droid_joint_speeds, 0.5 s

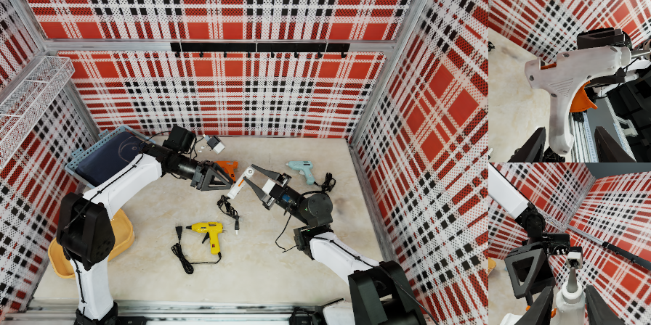R joints 17 75 31 67 -40 -19, 311 -95 327, 48 82 31, 64 -57 52, 32. L joints -25 113 99 -45 77 16, 326 -27 263, -30 -93 -19, -74 10 67, 48. Camera -116 -71 894, 64 -1 -77, 0 -100 1

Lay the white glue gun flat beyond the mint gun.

[-0.31, -0.36, 0.08, -1.01, -0.35, -0.36, 1.00, 0.19, -0.02, -0.09, -0.06, -0.23, 0.22, 0.44]
